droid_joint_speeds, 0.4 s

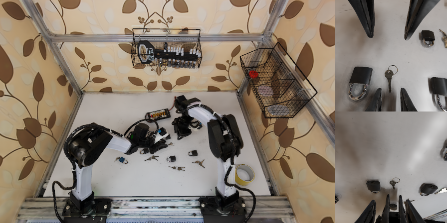R joints 22 115 88 -60 -15 97, 339 -115 74, -6 26 -96, -96 -27 -1, 40. L joints -38 116 49 26 30 18, 309 -42 28, 22 -80 -56, -95 -30 6, 22. Camera -156 -61 892, 63 0 -78, -1 -100 -1

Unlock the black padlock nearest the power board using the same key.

[0.00, 0.01, 0.02, -0.01, 0.00, -0.01, 0.56, 0.01, 0.00, 0.01, -0.01, 0.01, 0.01, 0.77]
